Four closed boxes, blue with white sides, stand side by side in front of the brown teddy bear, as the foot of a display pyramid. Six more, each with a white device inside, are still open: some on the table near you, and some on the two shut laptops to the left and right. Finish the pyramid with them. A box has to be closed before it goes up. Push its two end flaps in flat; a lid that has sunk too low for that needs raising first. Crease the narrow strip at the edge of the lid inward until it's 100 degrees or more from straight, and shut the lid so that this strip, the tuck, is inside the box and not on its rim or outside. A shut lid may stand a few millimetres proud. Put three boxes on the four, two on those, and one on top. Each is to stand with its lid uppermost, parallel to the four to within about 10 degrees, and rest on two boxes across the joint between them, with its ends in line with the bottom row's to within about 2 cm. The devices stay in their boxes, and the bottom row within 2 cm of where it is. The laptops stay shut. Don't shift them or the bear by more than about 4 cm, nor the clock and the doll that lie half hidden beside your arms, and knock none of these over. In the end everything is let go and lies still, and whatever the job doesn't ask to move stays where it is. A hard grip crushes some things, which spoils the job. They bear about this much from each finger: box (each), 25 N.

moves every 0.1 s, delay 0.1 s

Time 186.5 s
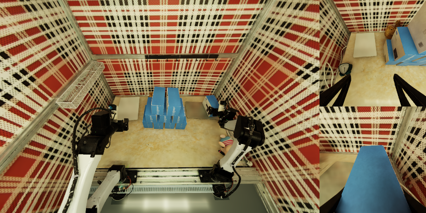C551 R626677394493527596600501507082 L439632331500562578600500500092

R497456492496499501495
R497447491497499501506
R497434489
R496422488503499498500
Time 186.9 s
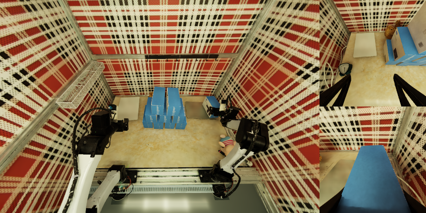C551 R625673389492538592600507506082 L439632331500562578600500500092

R497427493506499497500
R497418494509499495500
R497414493509499495500
R498427494508499495500
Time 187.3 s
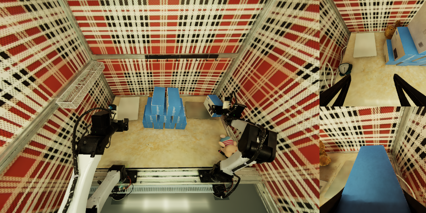C551 R623661385491542590599509505082 L439632331500562578600500500092

R497418492509499495500
R497412490510499494500
R497424492509499494500
R496415489511499494500
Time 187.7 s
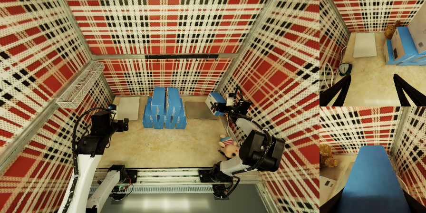C551 R622648381491543590599510505082 L439632331500562578600500500092

R495411487510499494500
R496424489509499494500
R494415486510498494500
R493411483510498494500
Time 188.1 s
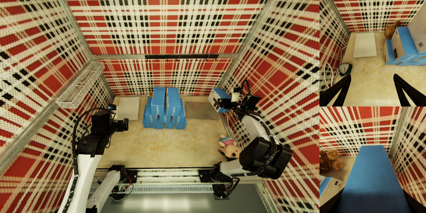C551 R622635378492542590599510504082 L439632331500562578600500500092

R493424485509498495500
R491416482511498494500
R488413478510498494500
R489425482509498495500
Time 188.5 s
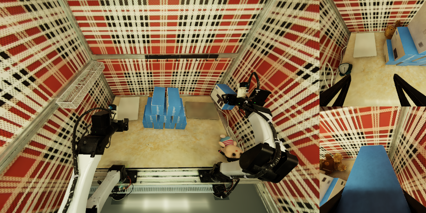C551 R622621375492544590599511503082 L439632331500562578600500500092

R492420482510499494500
R494421481508500495500
R489414481509503494500
R490430487510503493500
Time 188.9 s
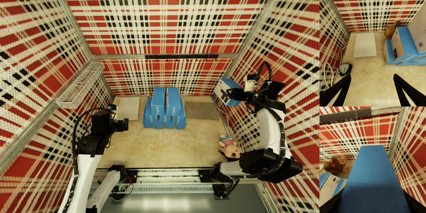C551 R621602371494541591600509503082 L439632331500562578600500500092

R485436488510506493500
R474452490509507494500
R464448489512507494500
R463446488516507493500
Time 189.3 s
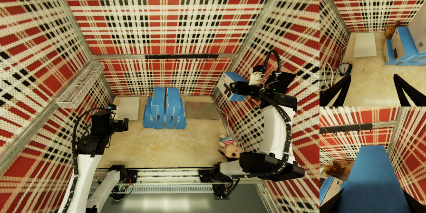C551 R614595371499541591600505499082 L439632331500562578600500500092

R463448485516508494500
R464451484516509494500
R468456486515508495500
R468461489514508497500
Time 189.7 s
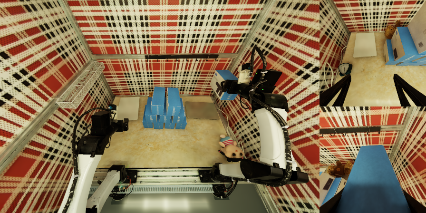C551 R598591369500539592600502499082 L439632331500562578600500500092

R470461489514509498500
R471460489515509498500
R470461489515508499500
R472462490514508500500
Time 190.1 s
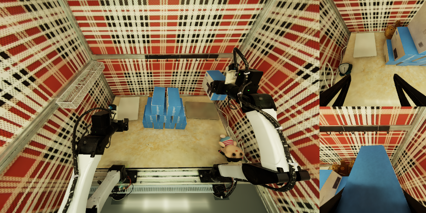C551 R584592369502539592600499499082 L439632331500562578600500500092

R472463492514509500500
R470463493514508501500
R470464495513508502500
R470462496513508503500
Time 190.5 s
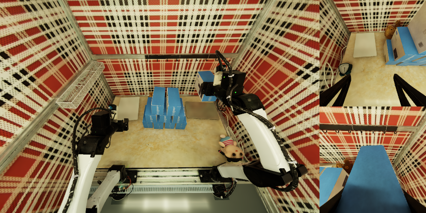C551 R569593367502539592600496499082 L439632331500562578600500500092

R471461495514508503500
R471461493513508503500
R472463493513508503500
R472464494512509504500
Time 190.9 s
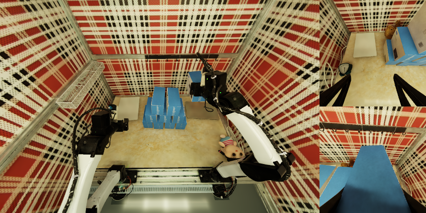C551 R554592367502538593600494500082 L439632331500562578600500500092

R472468493511509504500
R472469493510509504500
R472469493510508504500
R473468494510508504500
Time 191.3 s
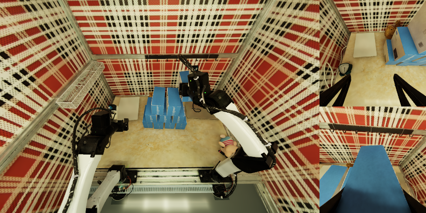C551 R539592367502537593600493500082 L439632331500562578600500500092

R473467494511508505500
R487468494510508505500
R487470494511508506500
R485471494512507507500
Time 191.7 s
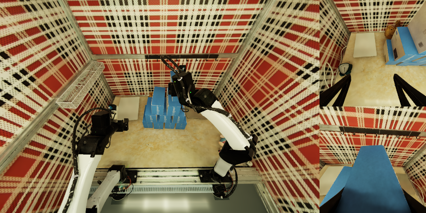C551 R527592367502535594600494501082 L439632331500562578600500500092

R477470495514506509500
R478470494513505509500
R482475496511505509500
R491477497510506508500
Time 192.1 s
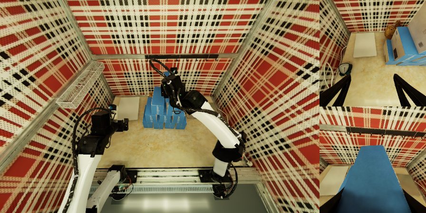C551 R515594366500533594600494502082 L439632331500562578600500500092

R497478496509506507500
R498478495508506507500
R499477496508506507500
R501478495508506507500
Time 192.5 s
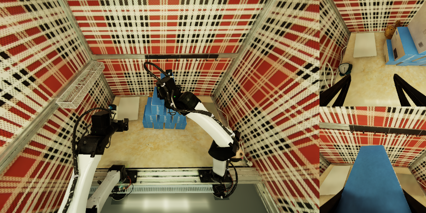C551 R511596366499533594600495502082 L439632331500562578600500500092

R506480494508506505500
R509480493508506505500
R509481493508505505500
R510482491506504504500
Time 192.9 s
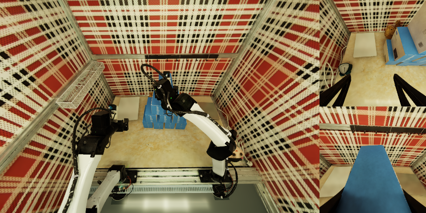C551 R509598367501532595600497500082 L439632331500562578600500500092

R509483490505503503500
R509483490505503502500
R509482490505503502500
R510482490504503502500
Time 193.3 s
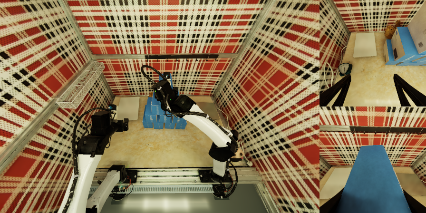C551 R509599366501530595600498500082 L439632331500562578600500500092

R510481491504502502500
R510481491504502502500
R510481491503502502500
R509482491503502502500
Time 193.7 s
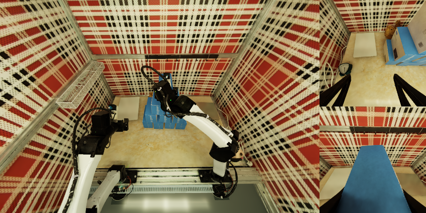C551 R509599366501530595600498500082 L439632331500562578600500500092

R509482493503502502500
R509482495503502502500
R508483497504502503500
R507485499504502503500
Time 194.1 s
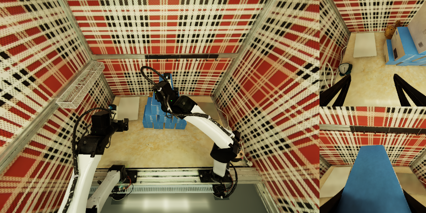C551 R510597364502530595600496499082 L439632331500562578600500500092

R504488500503502503500
R501493502503501503500
R497498503
R496503503
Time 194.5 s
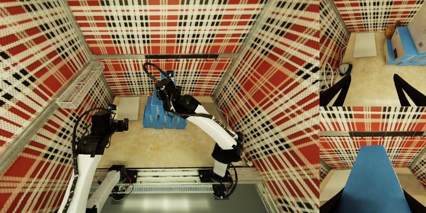C551 R512593364503527596600500497082 L439632331500562578600500500092

R497505502
R497506502
R498504501
hold
